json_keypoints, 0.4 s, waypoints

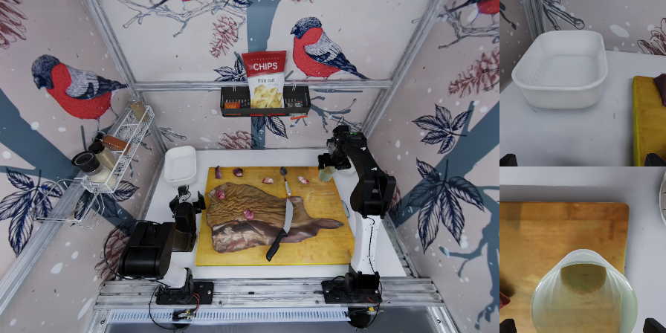R 500 -322 117, 22 0 -98, 0 -100 0, 85. L 357 340 106, 94 25 -24, 25 -97 -3, 85. Camera -126 62 876, 65 0 -76, -1 -100 -1
{"right": {"points": [473.3, -322.1, 234.5, 499.7, -269.5, 117.5, 499.6, -374.5, 117.4]}, "left": {"points": [244.6, 310.5, 134.7, 370.3, 289.2, 104.6, 344.3, 390.9, 107.3]}}

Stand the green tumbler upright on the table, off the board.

{"right": {"points": [481.7, -322.4, 199.1, 511.6, -270.1, 82.8, 510.9, -375.1, 82.8]}, "left": {"points": [244.6, 310.5, 134.8, 370.3, 289.2, 104.7, 344.3, 390.9, 107.4]}}
